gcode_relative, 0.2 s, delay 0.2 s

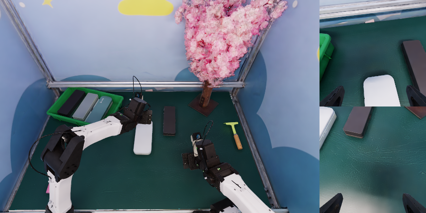R 249 -229 101, 66 12 -74, 19 -98 1, 92. L 467 27 131, 76 -13 -63, -15 -99 1, 92. Camera -132 -54 891, 65 -2 -76, -1 -100 2

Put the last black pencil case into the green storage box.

T1 G91 G1 X0.9 Y-3.1 Z0.6 A0.1 B0.0 C-0.3 S91.8
T2 G91 G1 X-4.6 Y-18.8 Z-4.3 A0.2 B0.2 C0.2 S91.8
